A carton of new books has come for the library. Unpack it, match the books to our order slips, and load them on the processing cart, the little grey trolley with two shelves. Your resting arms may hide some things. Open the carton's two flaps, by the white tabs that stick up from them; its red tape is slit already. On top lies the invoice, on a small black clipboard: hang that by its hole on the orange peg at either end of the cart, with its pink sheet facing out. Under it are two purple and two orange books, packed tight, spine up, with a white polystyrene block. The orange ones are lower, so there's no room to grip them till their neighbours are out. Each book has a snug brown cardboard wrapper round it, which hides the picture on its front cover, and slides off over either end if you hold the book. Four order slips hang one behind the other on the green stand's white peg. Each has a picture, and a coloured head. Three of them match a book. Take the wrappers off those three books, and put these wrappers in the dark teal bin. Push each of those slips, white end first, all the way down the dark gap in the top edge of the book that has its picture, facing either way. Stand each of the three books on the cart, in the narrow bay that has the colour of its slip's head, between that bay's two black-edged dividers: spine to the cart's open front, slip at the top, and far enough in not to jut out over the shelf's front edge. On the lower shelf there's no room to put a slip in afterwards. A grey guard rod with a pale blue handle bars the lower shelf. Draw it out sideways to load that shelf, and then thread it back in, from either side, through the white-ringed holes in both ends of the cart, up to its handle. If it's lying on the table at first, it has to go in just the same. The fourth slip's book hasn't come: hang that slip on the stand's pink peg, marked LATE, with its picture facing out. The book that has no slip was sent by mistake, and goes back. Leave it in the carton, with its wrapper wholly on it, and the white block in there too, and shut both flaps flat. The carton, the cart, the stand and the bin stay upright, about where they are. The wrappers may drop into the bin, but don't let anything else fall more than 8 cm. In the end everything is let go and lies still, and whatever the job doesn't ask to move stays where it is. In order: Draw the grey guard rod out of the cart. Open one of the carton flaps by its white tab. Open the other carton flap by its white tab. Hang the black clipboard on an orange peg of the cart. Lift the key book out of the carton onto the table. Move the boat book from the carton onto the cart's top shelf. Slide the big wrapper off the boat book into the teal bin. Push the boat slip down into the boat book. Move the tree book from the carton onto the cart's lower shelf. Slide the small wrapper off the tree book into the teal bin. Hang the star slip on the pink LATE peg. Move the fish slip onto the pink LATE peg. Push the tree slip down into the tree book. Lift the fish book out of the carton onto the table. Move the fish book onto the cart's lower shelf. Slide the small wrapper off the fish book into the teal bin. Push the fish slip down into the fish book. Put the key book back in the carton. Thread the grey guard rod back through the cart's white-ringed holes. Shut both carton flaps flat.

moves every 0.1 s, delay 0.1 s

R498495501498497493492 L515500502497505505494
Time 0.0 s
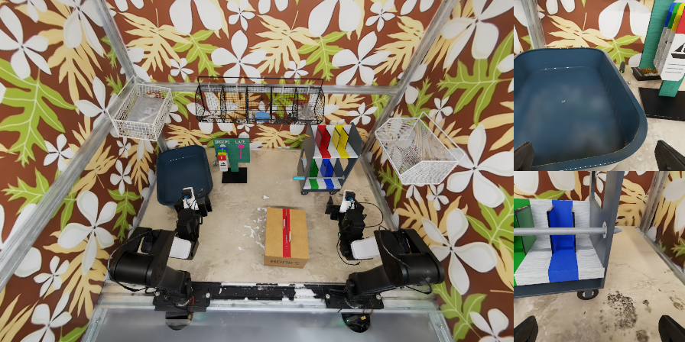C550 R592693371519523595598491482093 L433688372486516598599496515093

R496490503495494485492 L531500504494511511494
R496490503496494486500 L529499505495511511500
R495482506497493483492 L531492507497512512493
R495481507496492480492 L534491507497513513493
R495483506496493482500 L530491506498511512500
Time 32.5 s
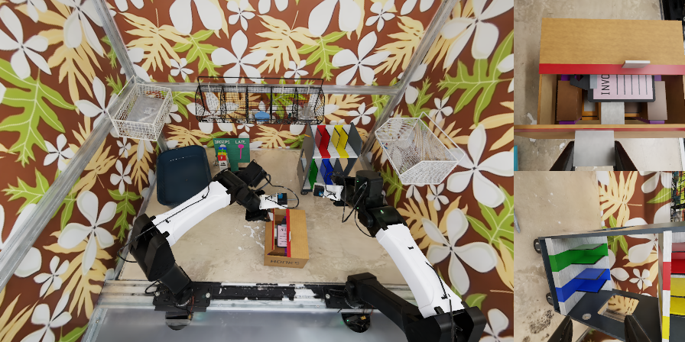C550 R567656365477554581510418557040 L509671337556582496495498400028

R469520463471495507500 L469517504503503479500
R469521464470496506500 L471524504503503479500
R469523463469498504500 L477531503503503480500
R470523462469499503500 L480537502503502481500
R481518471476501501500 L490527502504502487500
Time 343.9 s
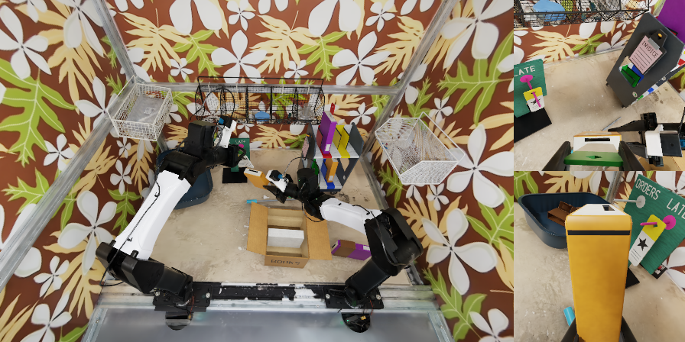C550 R508672376419532549543474587025 L485626376557550565582472450036

R496481507505502504490 L500490503506499498500
R496481507504502504490 L501493504506499498500
R496482506504502503490 L502492505507499498500
R496484505504502503490 L502490505508499497500
R497490503503501502490 L500485505509498497500
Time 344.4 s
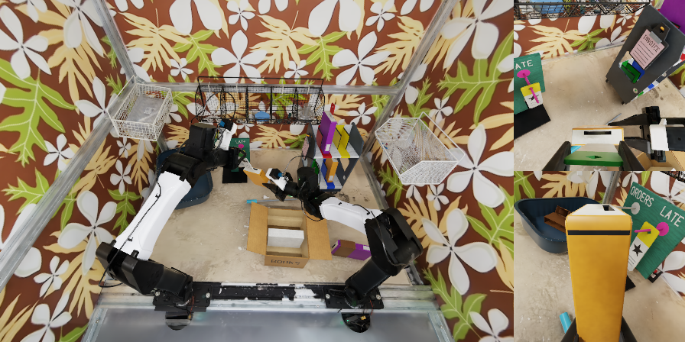C550 R507669377419529551544472585025 L485630376557552564582472450036

R499496501 L500482505509498497500
R500498501 L500480505509498497500
L500481505508498497500
L500482504508498497500
L500483504507498497500
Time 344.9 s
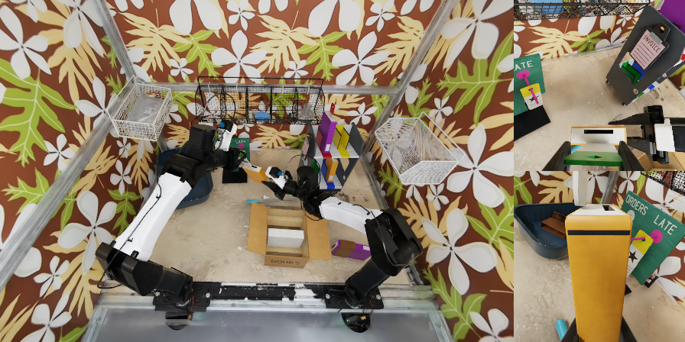C550 R506668378419527552545471585025 L486630376557551565582472450036

L500484504506498498500
L500489503504499498500
L499493503503499499500
L499495502
L499497501
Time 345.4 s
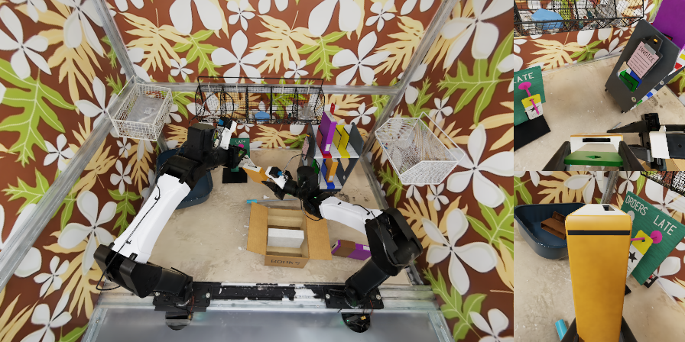C550 R506667378419527552545471584025 L486626377558545568581473448036

hold
hold
hold
L499502501500500500490
L499505503
L499506503
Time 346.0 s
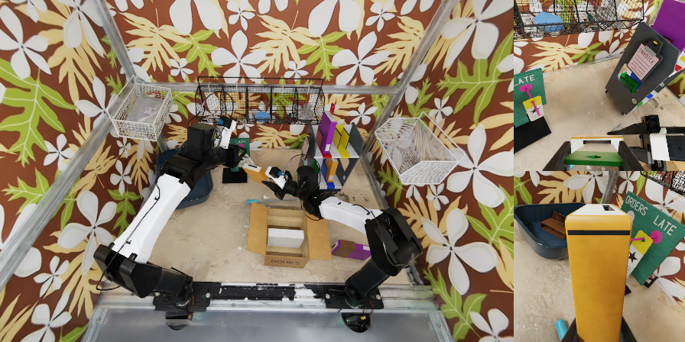C550 R506667378419527552545471584025 L486625377558545568582474449036

L500507502
L500507501
L500506501
L500505501
L500505501
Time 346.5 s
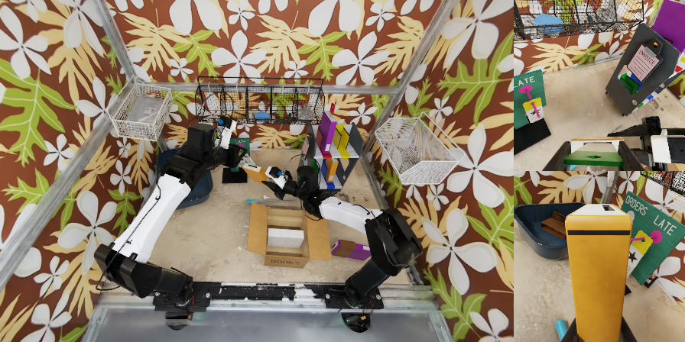C550 R506667378419527552545471584025 L486626378558544569582474448036

L499504501
L499503501
L499502501
hold
hold
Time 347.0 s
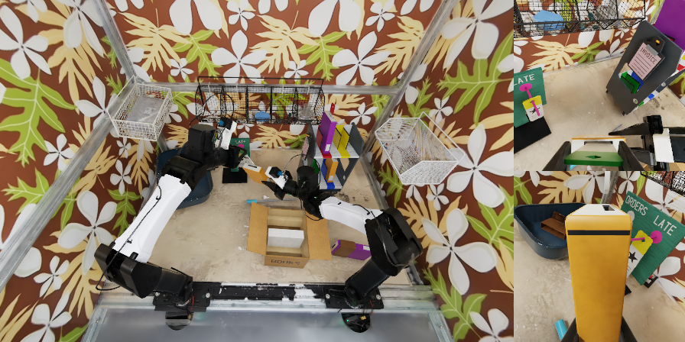C550 R506667378419527552545471584025 L486627378557545569582474449036

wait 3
L499502500
L497504501
L497504501
L499502500
L501499498
L502499498
L502499498
L502499498
L501499498
L501499498
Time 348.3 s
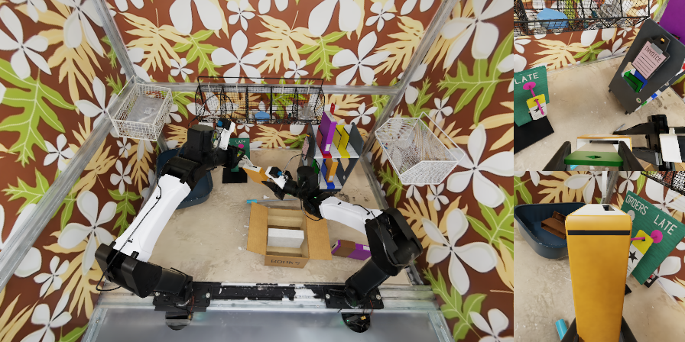C550 R506668378419527552545471585025 L485628379557545569582474449035

L501499498
hold
hold
hold
hold
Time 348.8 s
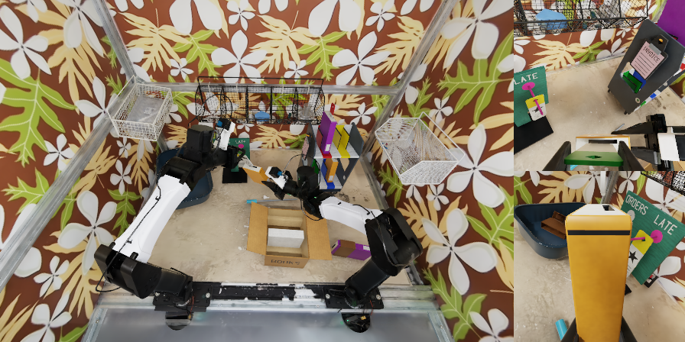C550 R506668378419527552545471585025 L485628378557545569582474449035

hold
L503500500
L505499500
L504499501
L502499501
L500499502
L500498503
L500499503
L500498503
L500498502
L500498502
L501499502
hold
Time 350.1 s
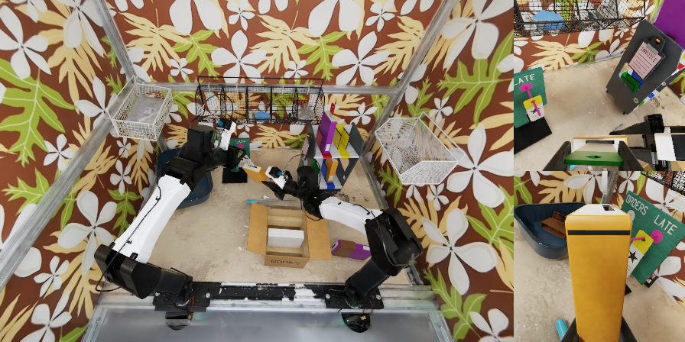C550 R506668378419527552545471585025 L486627378558544568581474448035

L500502502
L500503502
L500502501
hold
hold
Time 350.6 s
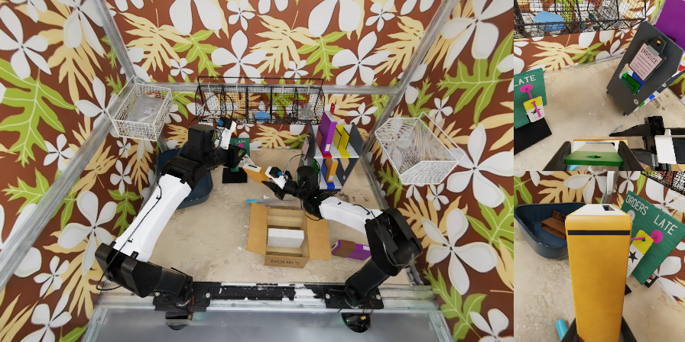C550 R506668378419527552545471585025 L486627378558545569582474449035

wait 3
L500502498
L501504498
L501503498
L501503498
L500503498
L500503498
L500503498
L500503498
L499503498
L499502499
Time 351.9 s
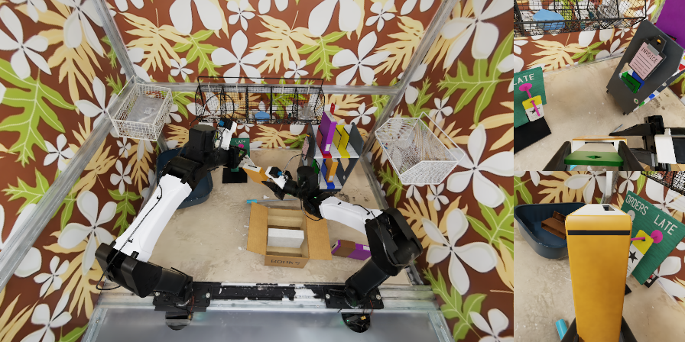C550 R506668378419527552545471585025 L486628378557545568582473449035

L499499499
L499496499
L499495499
L499496499
L500497500
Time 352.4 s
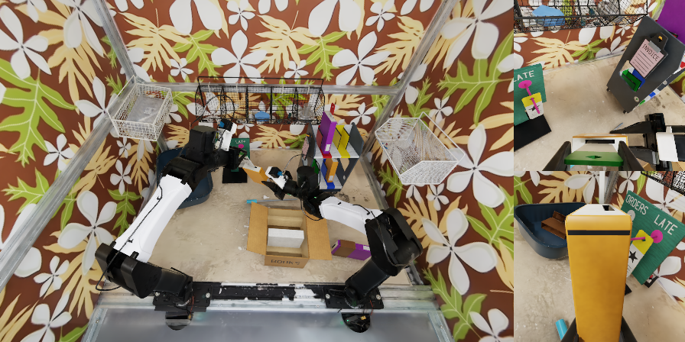C550 R506668378419527552545471585025 L486629378557546568582473449035

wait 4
L501501501
L501501502
L501501502
L501501502
L501501502
L501501502
L501501501
L501501501
L501501501
L501501501
hold
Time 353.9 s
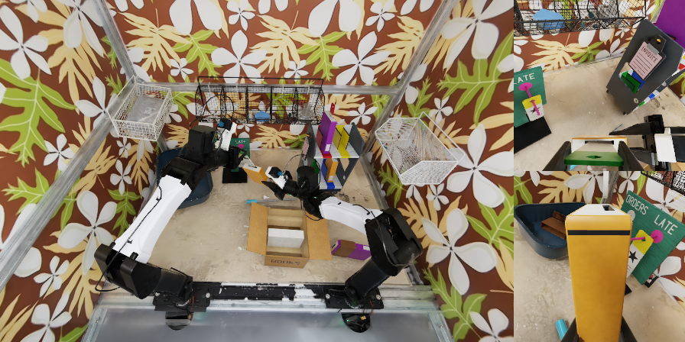C550 R506668378419527552545471585025 L486628378558545569582474449035

hold
hold
hold
L501501501499500500490
L502504502
L502504502
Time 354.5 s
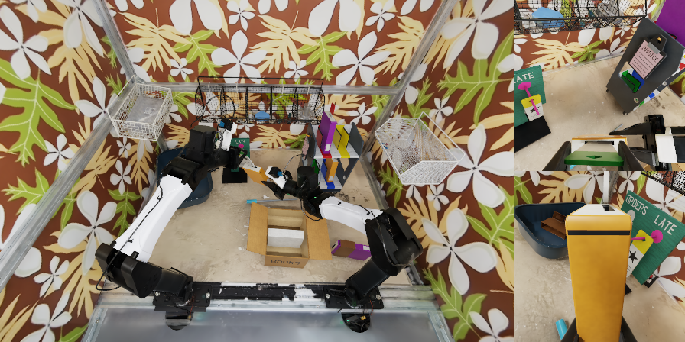C550 R506668378419527552545471585025 L486629378558545568582473449035

L503505502499500501490
L503506502498501501490
L503506502
L501504502
L500501500
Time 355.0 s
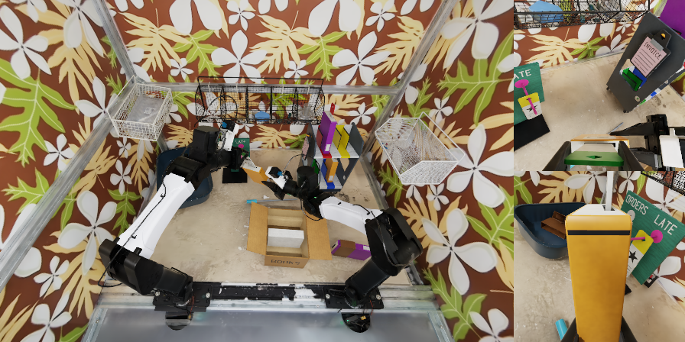C550 R506668378419527552545471585025 L488631379557547567582473449035

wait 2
L502503501501499500490
L504507502503498500490
L507513502503498500490
L508517501503498500490
L507516501503498500490
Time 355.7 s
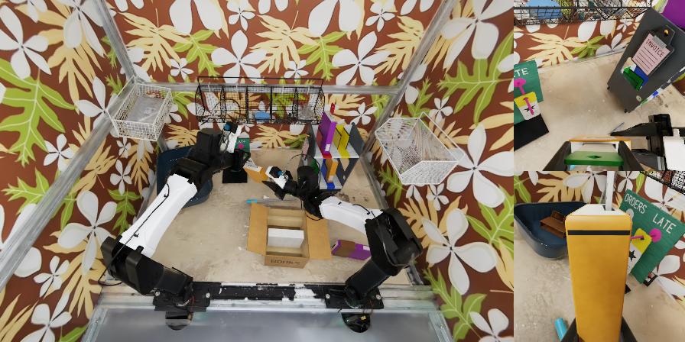C550 R507668378420527553546471584025 L489634380557547568582474449035

R498498498 L507515499504498499490
R498497498 L507514499504498499490
R498497498 L506513498504498499490
R498497498 L504508498503498499490
R498497498 L503506498503498499490
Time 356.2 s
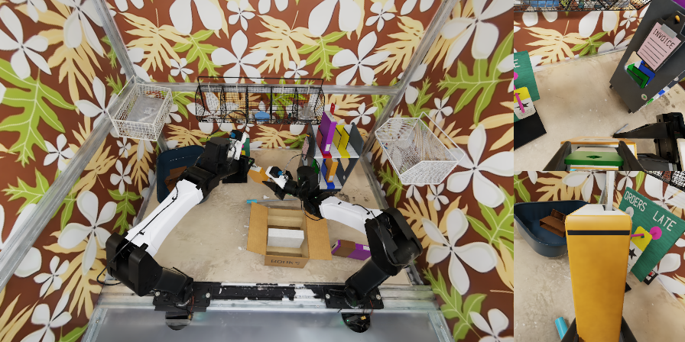C550 R507668378420528553546472584025 L493641380555547569583476450035

R499497499 L502504498503499499490
R499498499 L502504498503499499490
R499498499 L501502498503499499490
R499498499 L501503498
R499498499 L501504498
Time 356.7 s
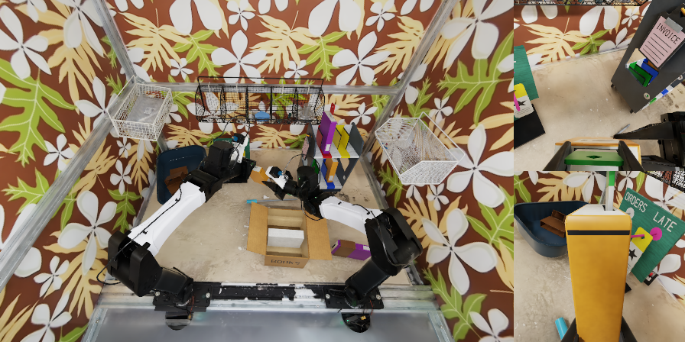C550 R507668378420528553546472584025 L494644380554546570584476451035

R499498499 L502506498501500499490
R499498499 L502506498
R499498499 L502506497
R499498499 L501505497
R499498499 L501505497
R499499499 L502505497
R499499499 L501506497
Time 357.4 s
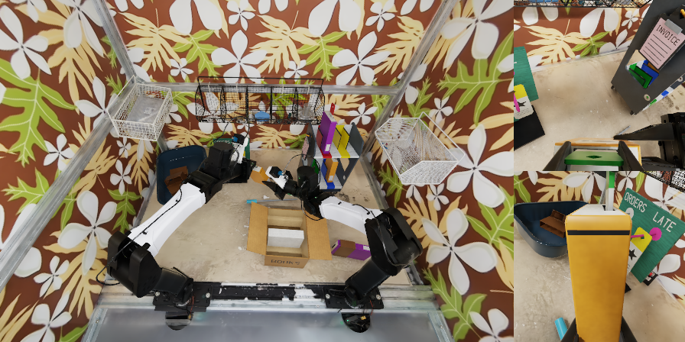C550 R507668378420528553546472584025 L494644380554545571584476451035

R499499499 L501506498
R499499499 L502505498
R499499499 L502505498
R499498499 L501505498
R499498499 L500505499
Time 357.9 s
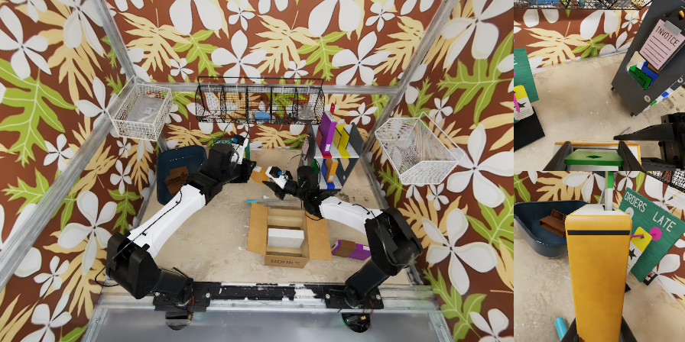C550 R507668378420528553546471584025 L494645380554544572584477451035

R499498499 L500504499
R499497499 L500504499
R499498499 L500504499
R499498499 L500504499
R499498499 L500504499
R499498499 L500504499
R499498499 L500504499
R499498499 L500504499
R499498499 L500504499
R499498499 L500504499
R499498499 L498499498
R499498499 L496495497
R499498499 L493490496
R499498500 L491484495
R500497501 L490479495
R501498502 L491474495
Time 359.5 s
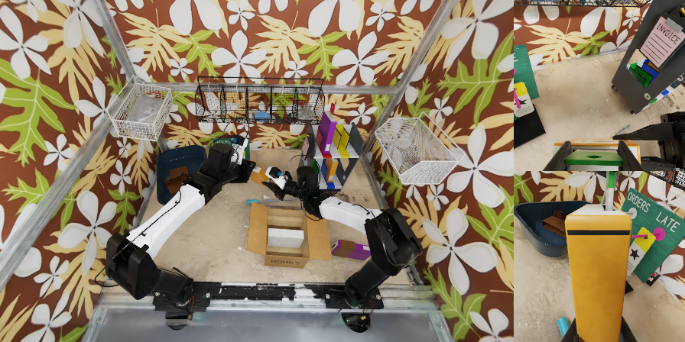C550 R506668377419528551544472585025 L494644379553546571584476452035

R503500503 L490471495
R504502503 L490468495
R505505504499503497490 L489466495
R506507504498503497490 L488464496503501499490
R507509505498504496490 L487461497504501499490
